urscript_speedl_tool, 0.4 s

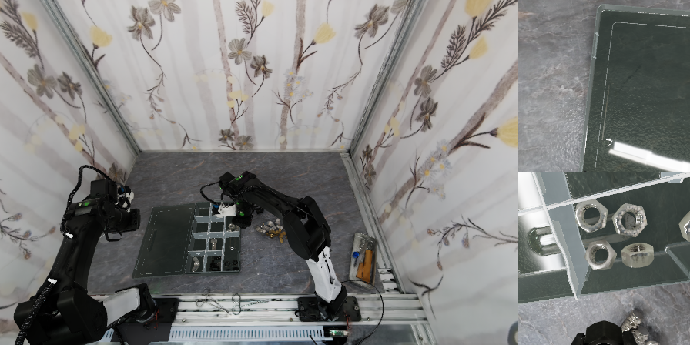R -61 798 405, -4 100 -5, 17 6 98, 20. L -441 725 366, -5 95 32, 99 0 16, 20. Camera 887, 0 77 64, 100 0 0

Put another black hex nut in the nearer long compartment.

speedl(in_tool([0.026, -0.142, 0.004, 0.04, 0.07, -0.27]), a=5) # right
rq_move(255) # right
speedl(in_tool([0.000, 0.000, 0.000, 0.00, 0.00, 0.00]), a=5) # left
rq_move(201) # left
